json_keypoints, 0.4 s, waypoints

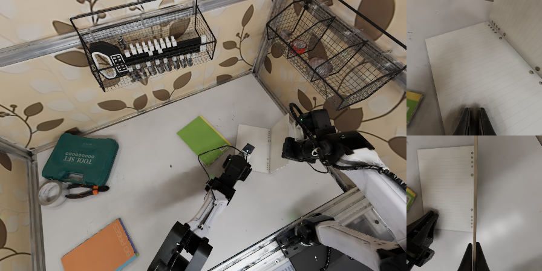R 263 -363 133, 30 -4 -95, -58 -80 -15, 2. L 336 -252 16, 40 -72 -56, -88 -48 0, 12. Camera 170 16 766, 40 -19 -90, -43 -90 1
{"right": {"points": [227.5, -358.9, 247.7, 269.8, -354.4, 135.0, 256.8, -372.3, 131.6]}, "left": {"points": [287.6, -165.3, 83.6, 321.7, -259.6, 15.7, 349.7, -244.1, 15.9]}}

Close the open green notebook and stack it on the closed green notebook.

{"right": {"points": [227.7, -358.9, 254.8, 268.0, -361.0, 141.3, 256.0, -376.9, 139.2]}, "left": {"points": [282.8, -160.1, 66.4, 312.5, -249.0, -10.2, 340.2, -234.0, -10.4]}}
